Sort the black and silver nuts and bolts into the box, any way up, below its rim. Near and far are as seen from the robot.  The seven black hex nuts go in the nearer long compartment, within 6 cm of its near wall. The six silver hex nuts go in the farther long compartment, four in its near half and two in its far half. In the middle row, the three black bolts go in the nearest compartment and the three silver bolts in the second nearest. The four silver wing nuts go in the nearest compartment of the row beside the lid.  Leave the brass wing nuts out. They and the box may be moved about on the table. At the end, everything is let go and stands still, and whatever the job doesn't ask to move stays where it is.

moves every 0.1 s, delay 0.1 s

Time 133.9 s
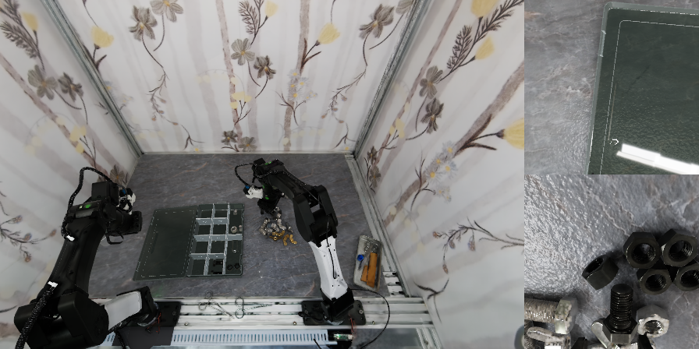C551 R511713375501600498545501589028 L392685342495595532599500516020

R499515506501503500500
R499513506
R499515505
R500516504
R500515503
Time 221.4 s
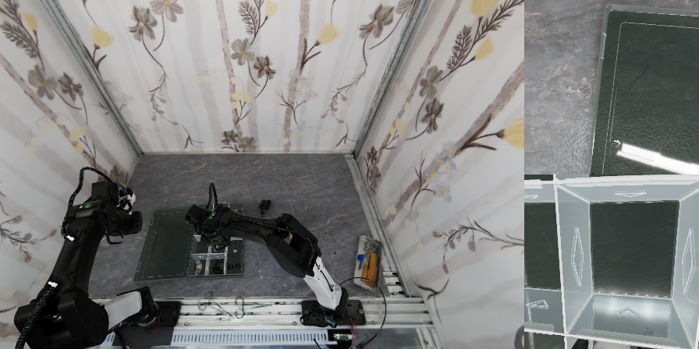C551 R457711342483596523599517504027 L392685342495595532599500516020

R504511497
R505511497
R505511497
R505510497
R504506498
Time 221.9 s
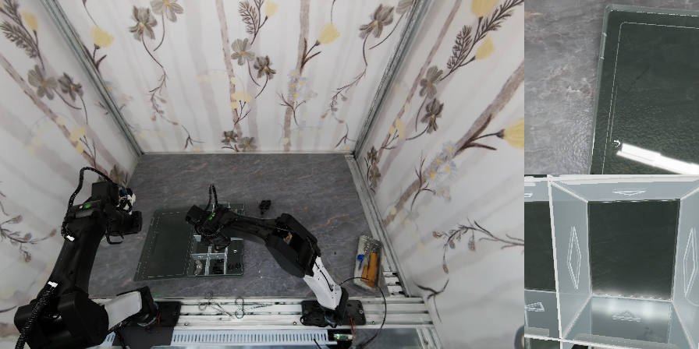C551 R458713341484596522599515504027 L392685342495595532599500516020

R502502499
R500500499
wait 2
R500499499500500500514
R500499500500500500505
hold
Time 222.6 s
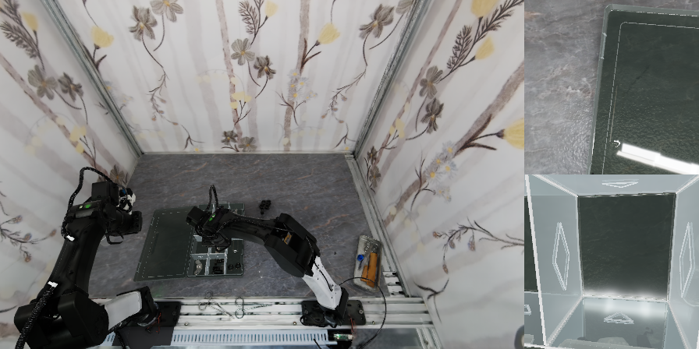C551 R458714341484596522599515503035 L392685342495595532599500516020

hold
hold
hold
hold
R501488500
R501476500
